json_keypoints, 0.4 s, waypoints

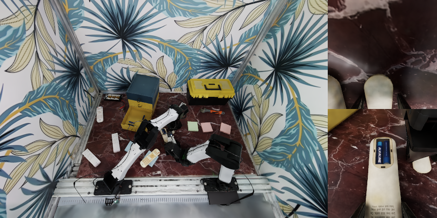R 262 -15 15, 75 25 -61, 33 -95 1, 43. L 360 -49 13, 3 2 -100, 33 -95 -1, 40. Camera -113 76 901, 60 -6 -80, -3 -100 5
{"right": {"points": [172.1, -44.8, 88.3, 252.2, 15.2, 14.8, 272.8, -44.8, 15.7]}, "left": {"points": [356.5, -51.4, 133.3, 369.7, -77.2, 13.1, 350.3, -20.9, 13.7]}}

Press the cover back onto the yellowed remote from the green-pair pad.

{"right": {"points": [172.5, -43.1, 89.9, 259.9, -3.8, 16.8, 266.3, -22.8, 17.1]}, "left": {"points": [356.2, -50.7, 132.3, 365.9, -67.4, 12.1, 352.6, -28.7, 12.6]}}
